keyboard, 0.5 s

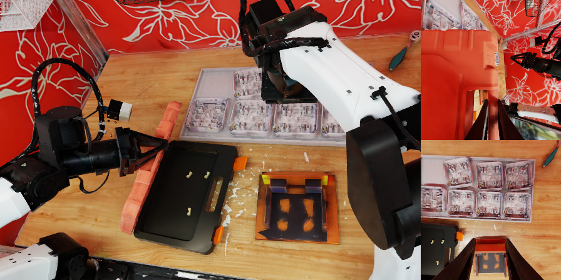R 36 520 463, 8 92 39, 98 0 -19, 49. L -239 513 384, 83 44 34, 50 -85 -14, 16. Camera 705, -21 79 58, 97 26 0

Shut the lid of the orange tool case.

L> d56 f59 s20 i7 e1 j26 x1
